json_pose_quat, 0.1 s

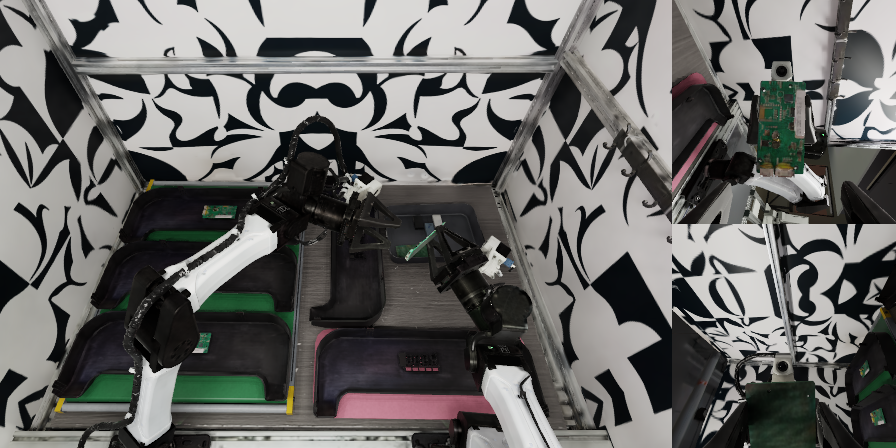R 321 -245 313, 89 43 15, 11 13 -99, 47. L 322 -149 328, -30 -95 -14, -9 -12 99, 72. Camera -104 -43 911, 61 -1 -79, -1 -100 1
{"right": {"position": [0.321, -0.245, 0.313], "rotation": [0.656, -0.539, 0.365, -0.382], "gripper": 0.047}, "left": {"position": [0.322, -0.149, 0.328], "rotation": [0.651, 0.743, -0.133, -0.083], "gripper": 0.072}}

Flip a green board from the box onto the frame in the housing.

{"right": {"position": [0.322, -0.246, 0.316], "rotation": [0.655, -0.539, 0.364, -0.385], "gripper": 0.036}, "left": {"rotation": [0.651, 0.743, -0.134, -0.082]}}
